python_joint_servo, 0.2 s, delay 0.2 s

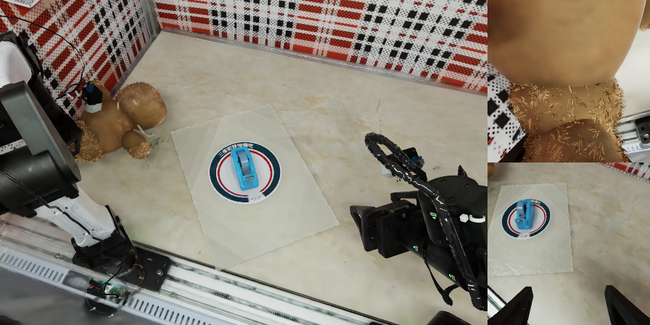R joints 55 39 44 -47 15 12, 170 -144 208, 62 42 -66, 57 -82 1, 73. L joints 47 82 66 -70 0 73, 172 492 128, 3 6 -100, -43 -90 -7, 59. Camera -125 -3 708, 52 16 -84, 29 -96 0
right.servo_j([0.957, 0.678, 0.764, -0.823, 0.264, 0.209])
right.gripper.move(0.073)
left.servo_j([0.826, 1.436, 1.154, -1.217, -0.009, 1.273])
left.gripper.move(0.059)

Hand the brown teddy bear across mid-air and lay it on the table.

right.gripper.move(0.074)
left.servo_j([0.324, 1.283, 1.300, -1.461, -0.023, 0.867])
left.gripper.move(0.018)
